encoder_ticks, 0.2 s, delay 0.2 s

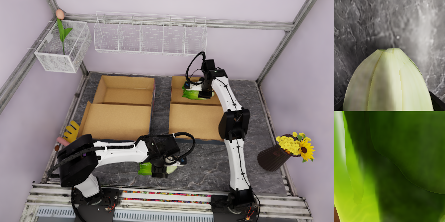R joints 13 148 145 -65 1 -77, 571 -180 88, 38 7 -92, 93 -3 38, 64. L joints -63 94 56 -38 -1 27, 149 16 42, 10 -19 -98, -99 -1 -10, 91. Camera -118 4 908, 55 1 -83, 5 -100 2
2193,3728,3701,1308,2060,1174,64,1333,3122,2684,1613,2031,2353,91

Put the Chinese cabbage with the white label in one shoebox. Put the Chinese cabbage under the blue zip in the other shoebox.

2193,3794,3748,1283,2041,1163,59,1333,3126,2684,1613,2034,2354,91
